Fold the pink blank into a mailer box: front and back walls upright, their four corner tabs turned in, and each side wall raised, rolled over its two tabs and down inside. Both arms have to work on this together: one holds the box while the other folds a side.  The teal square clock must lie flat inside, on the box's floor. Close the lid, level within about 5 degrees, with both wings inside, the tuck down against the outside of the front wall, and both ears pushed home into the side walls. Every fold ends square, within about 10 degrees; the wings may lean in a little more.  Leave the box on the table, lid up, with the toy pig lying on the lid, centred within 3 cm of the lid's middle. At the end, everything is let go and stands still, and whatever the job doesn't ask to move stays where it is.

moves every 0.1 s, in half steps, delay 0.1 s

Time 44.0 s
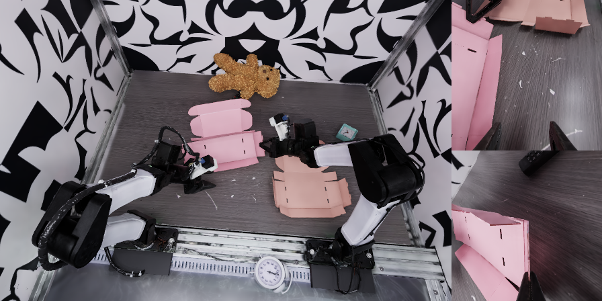C561 R534697368427556539568555548001 L493694331580559514518499402053

R507536485435502495500 L500490552498504500507
R510540479439502495500 L501482562
R510534475446502496500 L498482556506504496500
R506522477458502499500 L499486538504504496500
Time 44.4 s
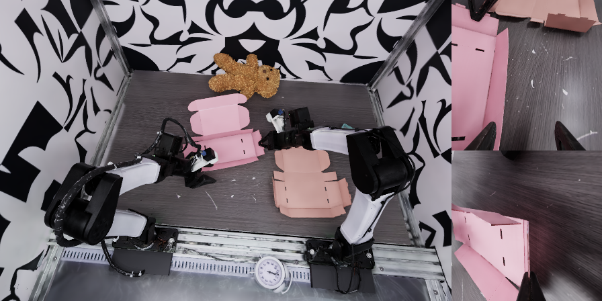C561 R534700370431568524572561533001 L493695338579561512518497402061

R505516482462502501500 L500488530502504496500
R505514486466502501500 L502488526502504496500
R503512490468502502500 L500490528502504496500
R503510490470502502500 L500490526502504496500
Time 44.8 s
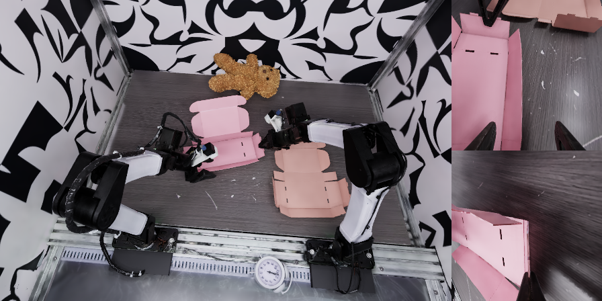C561 R534703369433573514574563524001 L493695343579560512518497402061

R505510490470502502500 L500490524502504496500
R503508490474502504500 L502488520502504496500
R503506488478502506500 L501490518502502496500
R505504488484502505500 L501492516
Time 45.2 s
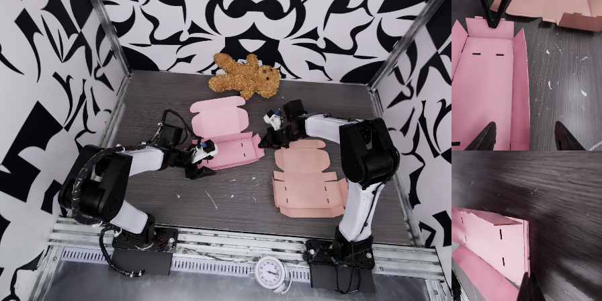C561 R534704369435575508575563518001 L493696345579561512517497401061

R503502490486502505500 L501492514
R503502492488502505500 L501488514504502494500
R502500494490502507500 L503484516506502494500
R502500496492502507500 L503482516506502494500
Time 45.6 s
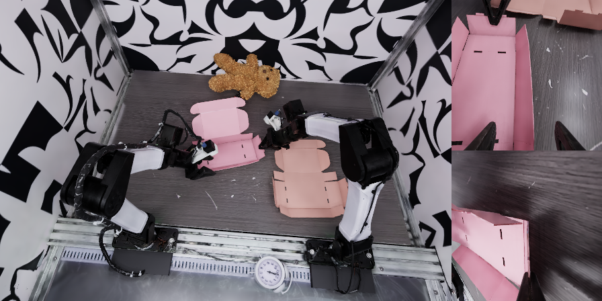C561 R535704368434575505575564516001 L493697345579561511517495402061

R500498498494502504500 L503482514506502494500
L503482514506502496500
L503486512
L500490506
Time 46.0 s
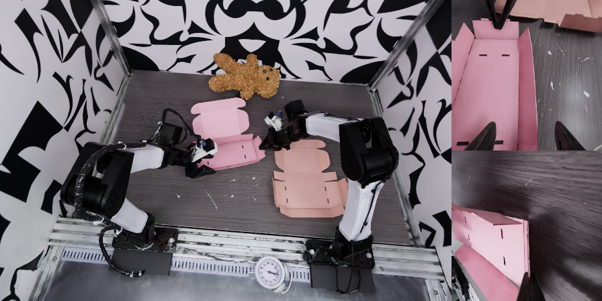C561 R535704368433574504574566513001 L493696347580559511517497401061

L500496502
hold
hold
hold
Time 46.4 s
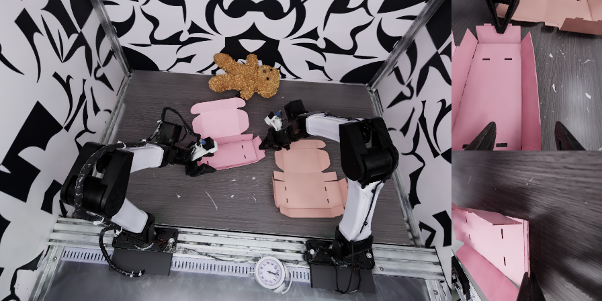C561 R535704368433574503574566513001 L493695348580559512516498401061

R500504500 L500518498
R500506500 L500534500498498500500
R500506500 L500546502
R500506500 L500550500
R500504502 L498540498
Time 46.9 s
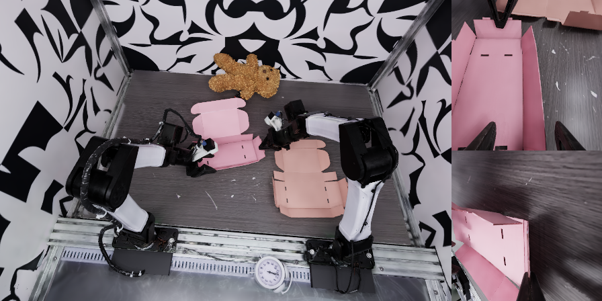C561 R535704368433574503574566512001 L493699348580559511516497401061

L498530498
L498518500
L498514498
L498508496498498500489
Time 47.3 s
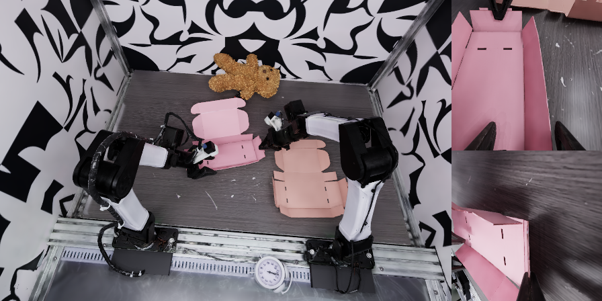C561 R535704368433574503574567513001 L493703349580559512516498401061

L496506494498498500489
L496502494496498500480
L496500494496498500486
L496498496498498500479
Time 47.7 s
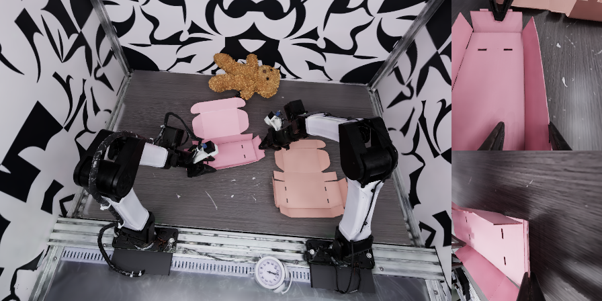C561 R535704368432574504573567513001 L493703349580558512516498401041

R502502496 L496496498498498500485
R502502496 L496498498498498502480
R502502496 L496498498500498502487
R502502496 L496496500500498502494
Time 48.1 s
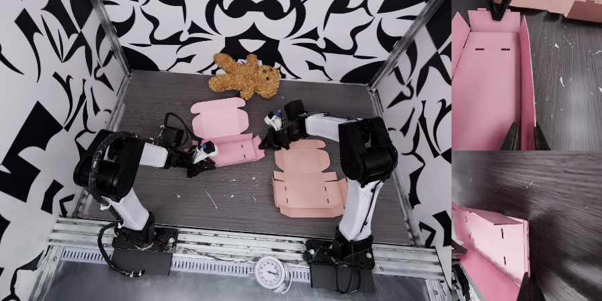C561 R535704368432574504573567513001 L493703348581558511516496401014

R502502496 L496496502
R502502496 L496496502
R502502496 L498496502
R502502496 L498496502502498502490
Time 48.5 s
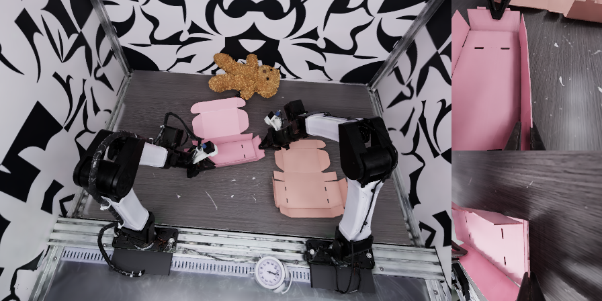C561 R535704368432574504573567513001 L493703348580558511516496401011

R502502496 L498498502502498502490
hold
L500504496
L500504496
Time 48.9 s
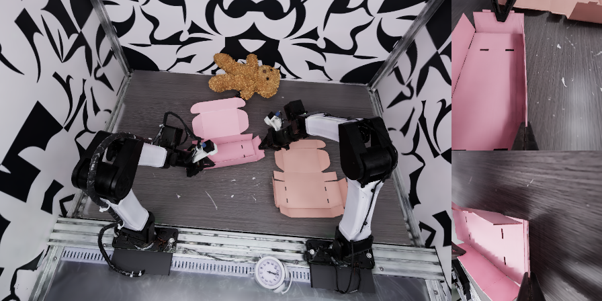C561 R535704368432573503573567513001 L493702349580559512517497402001

L502504496
R502502500502500498514 L500504496
R502502500500500498514 L500504496
R502500500502500500510 L500502496
R496492504 L500502496
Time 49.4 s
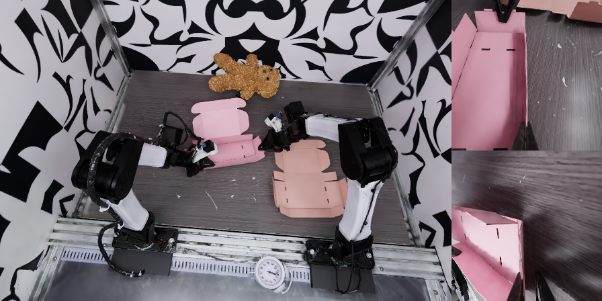C561 R535706367434575503575566512014 L493702349580559513517497402002

R494492504 L498504496
R494492504 L498502498
R502482504
R512474503
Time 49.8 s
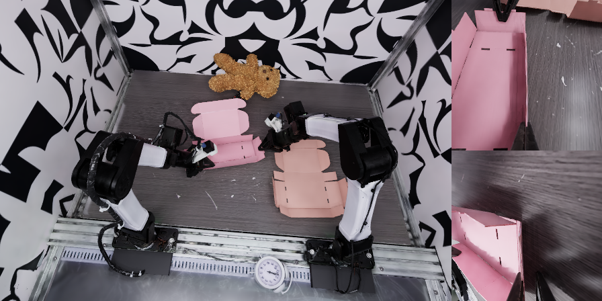C561 R536706367434575503575565512014 L493703349580559512517497402002

R524458498
R536440495
R534440467508504505500
R526450440515508507500
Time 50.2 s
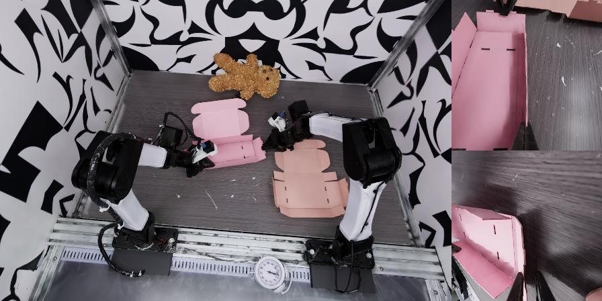C561 R539705367434575503575565512014 L493703349580559512517497402002

R515466431515510509500
R500472446519514509495
R490472469523516510495
R488472475525516510500
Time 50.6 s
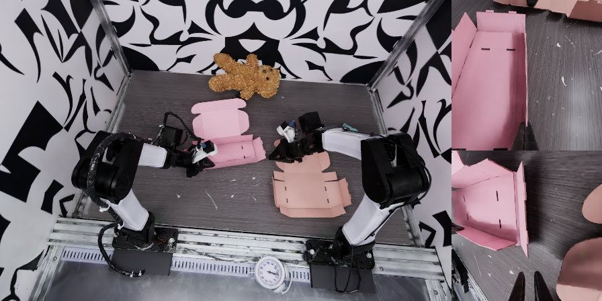C561 R544700353433574510575566510009 L493703349580559512517497402002

R486472495521512508500
R481482511516508505492
R477492518512506503492
R477502508508504503500
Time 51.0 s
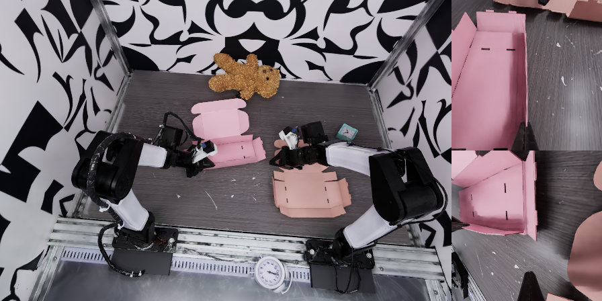C561 R542699350432571518573567512000 L493703349580559512517497402002

R478506502504504502500
R482506503504504502500
R487502509504504502500
R486504507
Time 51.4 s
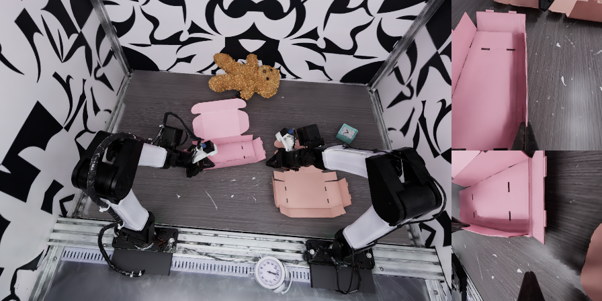C561 R540700349432571519573567513000 L493703349580559512517497402002

R484506507
R480510503
R484508503
R490508505
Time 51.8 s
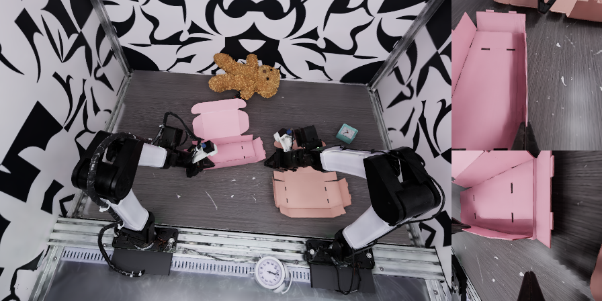C561 R538700349432570520573567513000 L493703349580559512517497402002

R494504506
R496504506
R496504504
R496504504
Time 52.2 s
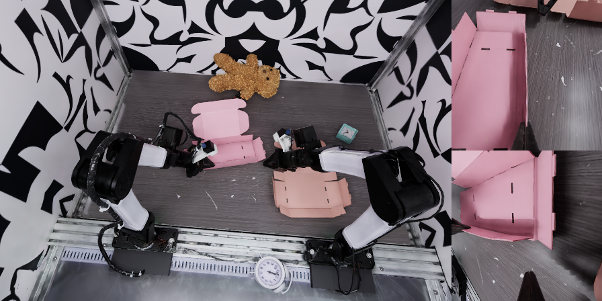C561 R537700349432570521573567513000 L493703349580559512517497402002

R496504504
R496502502
hold
hold
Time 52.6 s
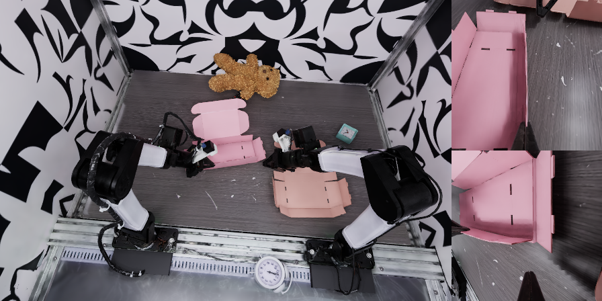C561 R537701349432570521573567512000 L493703349580559512517497402002

hold
hold
R484506495
R469510492500502500500
R462512503
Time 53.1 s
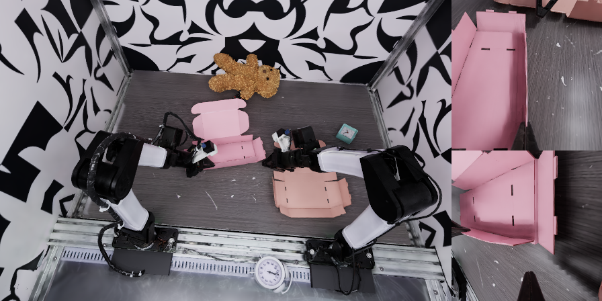C561 R536701349432570521573567513000 L493703349580559512517497402002

R463510521
R471502544502506500500
R471490564506506502500
R465480569508504503500
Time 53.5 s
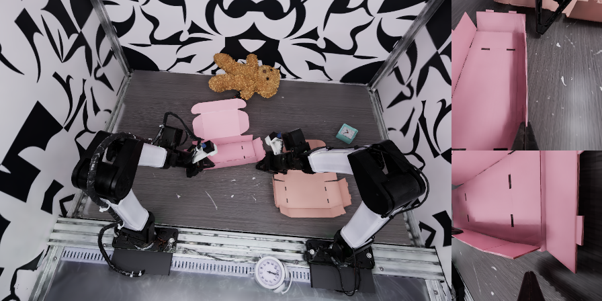C561 R530705349433572519574566510000 L493703349580559512517497402002

R462480561506502504500
R463484543
R464486531
R473488520
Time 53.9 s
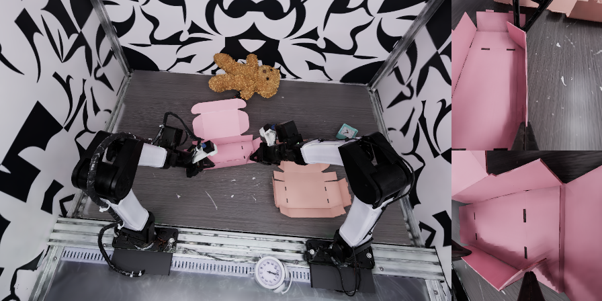C561 R525704357432570521573567511000 L493703349580559512517497402002

R479490516
R487492515
R491492513
R495490512
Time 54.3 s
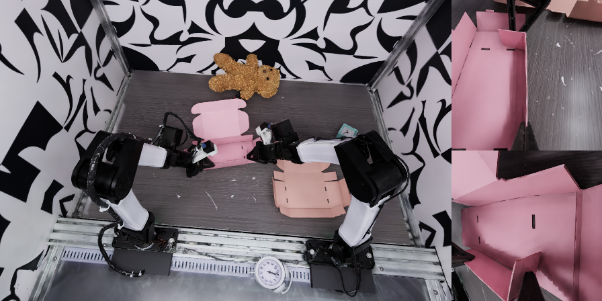C561 R522704358432571521573567511000 L493703349580559512517497402002

R497490512
R510486521
R520484531
R545480543
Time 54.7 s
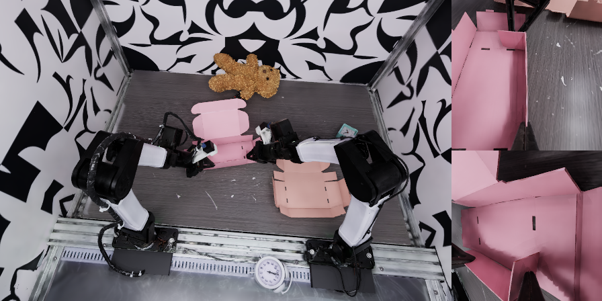C561 R522704359432571522573567511000 L493703349580559512517497402002

R566482547
R555488532
R545490535498494500500
R537490541498490502500
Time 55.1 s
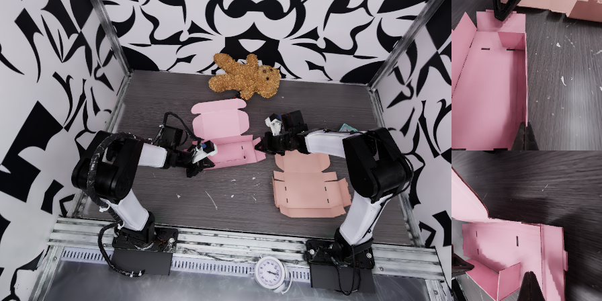C561 R531701367434571525574566509000 L493703349580559512517497402002

R531490542498490502500
R528494554498492502500
R518500559498494502500
R507502544496492502500
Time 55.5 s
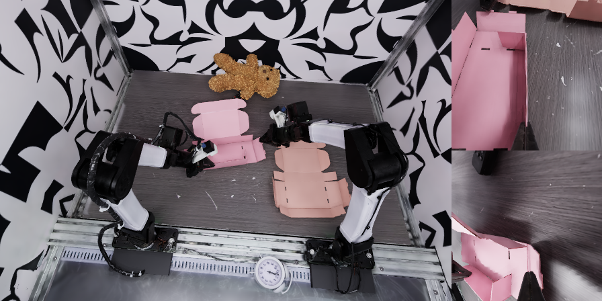C561 R535701376434571525574566511000 L493703349580559512517497402002

R493506543496494502500
R481508546496494504500
R465508539498494504500
R453508520496496504500
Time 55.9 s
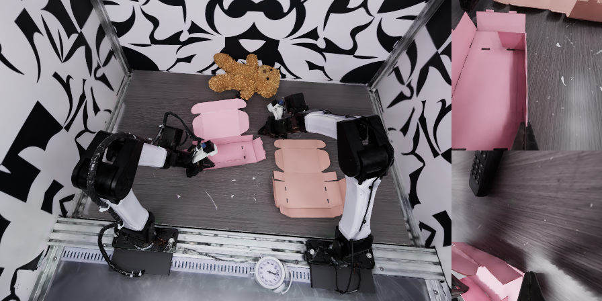C561 R534703386434571524574566511000 L493703349580559512517497402002

R453502486494496502500
R452496470
R465494463
R481494455
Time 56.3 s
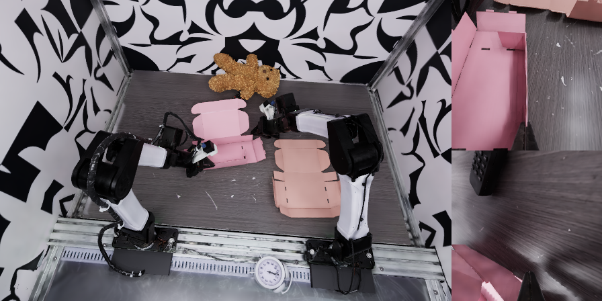C561 R527705384433571520574567512000 L493703349580559512517497402002

R491484455
R491474455504504502500
R492474469506502502500
R488472477506502502500
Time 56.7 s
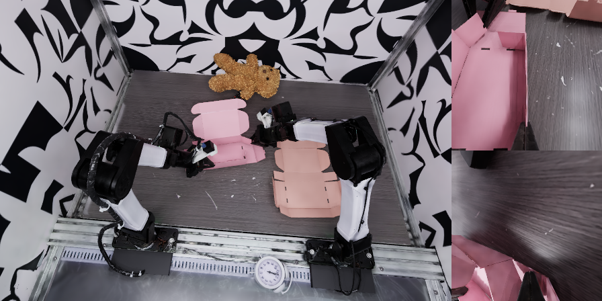C561 R525707377433572519574567510000 L493703349580559512517497402002

R489470485506502504500
R489470483506502504500
R489470485506500504500
R487470489506500502500
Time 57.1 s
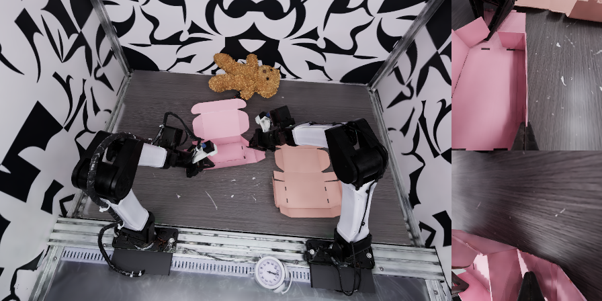C561 R523707372433572520574567510000 L493703349580559512517497402002

R487470491506502502500
R487470491508502503500
R489470493508502503500
R490470499508502503500
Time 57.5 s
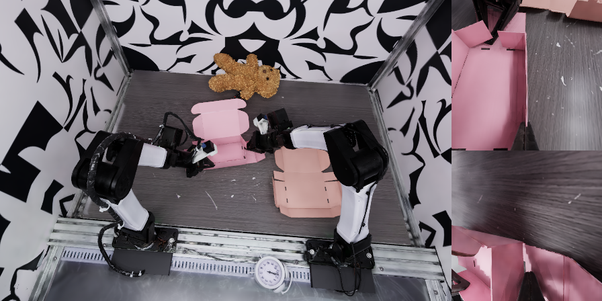C561 R521707370433572519574566510000 L493703349580559512517497402002

R492468503506500504500
R496468504506500504500
R498468504506500504500
R498468504506500504500
